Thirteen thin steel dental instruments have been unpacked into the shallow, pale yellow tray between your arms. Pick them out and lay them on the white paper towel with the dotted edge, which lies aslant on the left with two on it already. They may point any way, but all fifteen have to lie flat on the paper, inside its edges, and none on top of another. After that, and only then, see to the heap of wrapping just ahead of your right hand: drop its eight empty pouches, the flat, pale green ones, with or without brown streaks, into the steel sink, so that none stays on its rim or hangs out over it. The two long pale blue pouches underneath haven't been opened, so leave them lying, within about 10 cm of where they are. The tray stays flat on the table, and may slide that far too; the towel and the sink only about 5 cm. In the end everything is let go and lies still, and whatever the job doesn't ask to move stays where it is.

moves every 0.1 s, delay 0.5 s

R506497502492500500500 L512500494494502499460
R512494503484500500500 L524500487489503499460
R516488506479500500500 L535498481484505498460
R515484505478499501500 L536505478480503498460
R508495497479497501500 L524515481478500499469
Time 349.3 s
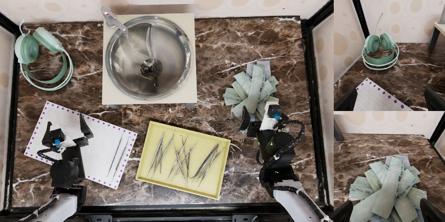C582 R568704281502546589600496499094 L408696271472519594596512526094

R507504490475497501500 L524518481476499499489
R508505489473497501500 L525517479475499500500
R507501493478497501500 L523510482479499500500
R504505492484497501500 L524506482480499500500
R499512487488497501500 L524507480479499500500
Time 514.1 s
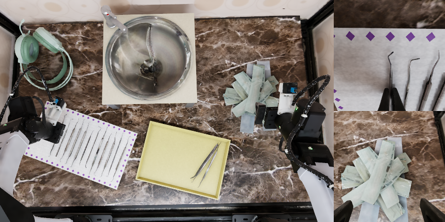C582 R577699283501579562600497501094 L391723264501600506594501465003

L499496503
L499497503
L500498501
hold
hold
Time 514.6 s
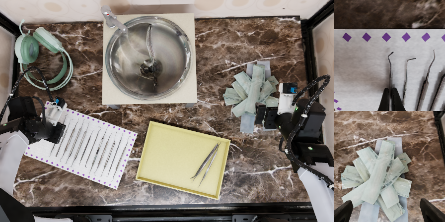C582 R577699283501579562600497501094 L392722264503600506593500464003

hold
hold
hold
hold
L499499501500499500514
L499499501500499500511
L499499501500499500508
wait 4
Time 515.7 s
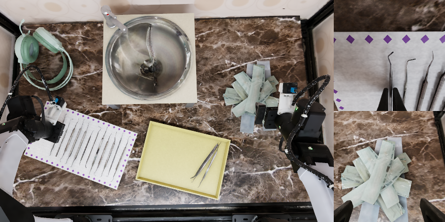C582 R577699283501579562600497501094 L392722265503600507593500464014

hold
L501485499
L502470499
L514464495501501500500
L526464490501502500500
L536470484500503500500
L540485479498503499500
L539497474496502499500
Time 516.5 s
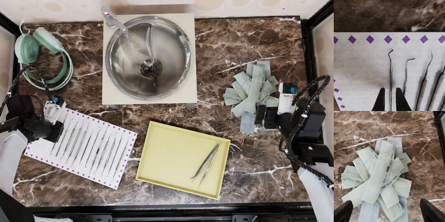C582 R577699283501579562600497501094 L392720265503600505593499464013

L537503472496501499500
L536503475
L537502478499500501500
L539502481499500501500
L541503482
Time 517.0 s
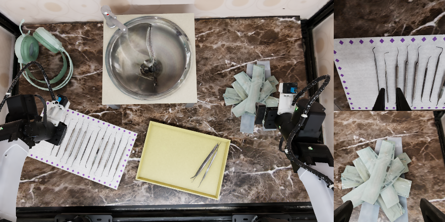C582 R577699283501579562600497501094 L403708262503600509591501460013

L528503487500499501500
L528503487
L530503488501499502500
L537503487
L529503490
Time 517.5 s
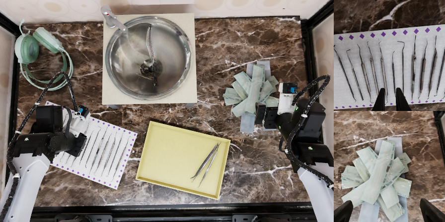C582 R577699283501579562600497501094 L420708254505600506589499455013

L526503491501498501500
L528503491501498502500
L535503488501500502500
L528503490
L527503495
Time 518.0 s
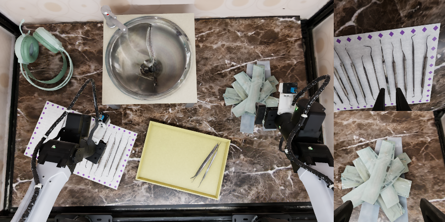C582 R577699283501579562600497501094 L435708249505600506587498452013

L530503500501498502500
L538503502
L529503504
L527503502501499502500
L529503501
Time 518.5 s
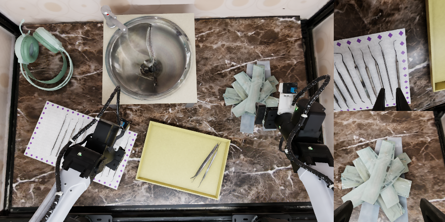C582 R577699283501579562600497501094 L448707244505600505587498450013

L538503500501500502500
L528504499
L526504496501499502500
L528504494501499503500
L537504493501500503500
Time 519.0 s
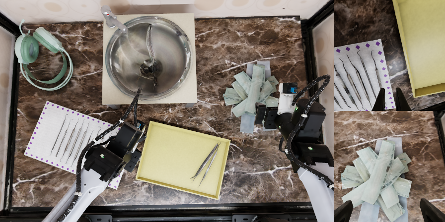C582 R577699283501579562600497501094 L461707244505600506586498448013

L530504494
L527505494500500503500
L528505493500499503500
L535505492501500503500
L528505492501501503500
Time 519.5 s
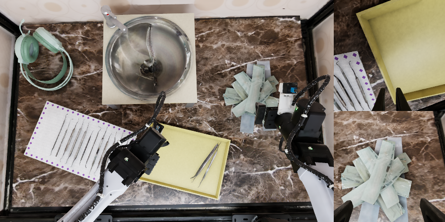C582 R577699283501579562600497501094 L477707241506600506583498445013

L526505492501500503500
L528505494501500504500
L535505493501500504500
L527506493501500504500
L525506491500500504500
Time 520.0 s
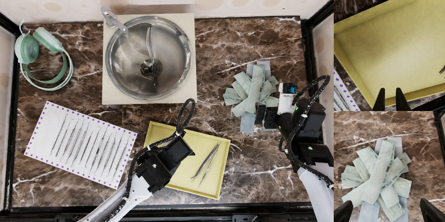C582 R577699283501579562600497501094 L492707237507600506581498442013

L524506493500500504500
L527506494501500504500
L525507492501501504500
L513507494501500504500
L509507496501500504500
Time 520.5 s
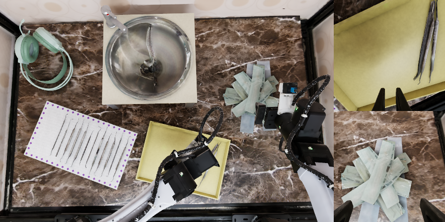C582 R577699283501579562600497501094 L505707233507600505580498440013

L507507498501500504500
L509507498501500504500
L509508497501500504500
L506508497501500504500
L505508498501500504500
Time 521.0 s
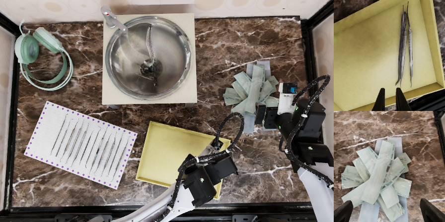C582 R577699283501579562600497501094 L515707230507600505579497439013

L505507499502501504500
L505507499502501504500
L503507499502501504500
L500508499501500504500
L498508500501500504500
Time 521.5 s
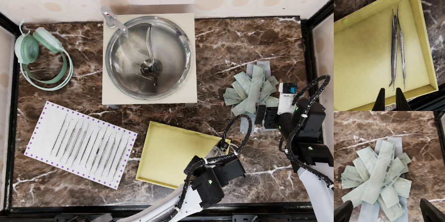C582 R577699283501579562600497501094 L520707229507600505579497439013

L497508501501500504500
L497508501502500503500
L498508501502500503500
L498507501501500503500
L499507500
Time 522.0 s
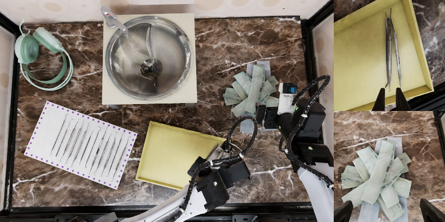C582 R577699283501579562600497501094 L522707229506600505579498438013

L499504500
hold
L501497500
L501497500
L501497500
